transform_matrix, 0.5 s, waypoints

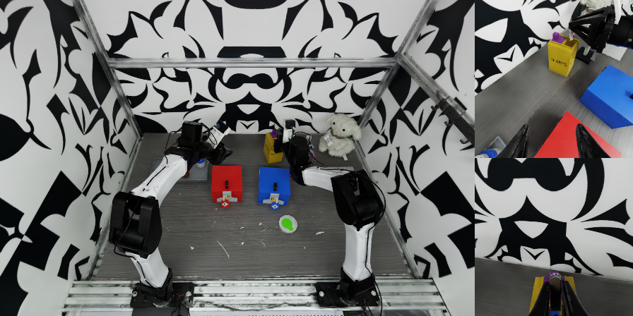R 583 -125 192, 97 20 -9, 20 -98 -1, 11. L 460 107 221, 55 -65 -53, -76 -65 0, 46. Camera -128 72 892, 63 -1 -78, -1 -100 1
right matrix: 0.092 0.204 0.975 0.583 0.007 -0.979 0.204 -0.125 0.996 -0.012 -0.091 0.192; gripper: 0.011
left matrix: 0.345 -0.762 0.548 0.460 -0.402 -0.647 -0.647 0.107 0.848 0.002 -0.530 0.221; gripper: 0.046

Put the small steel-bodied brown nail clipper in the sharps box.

right matrix: 0.097 0.206 0.974 0.584 0.013 -0.978 0.206 -0.124 0.995 -0.007 -0.097 0.178; gripper: 0.006
left matrix: 0.345 -0.763 0.547 0.460 -0.402 -0.647 -0.648 0.107 0.848 0.003 -0.530 0.221
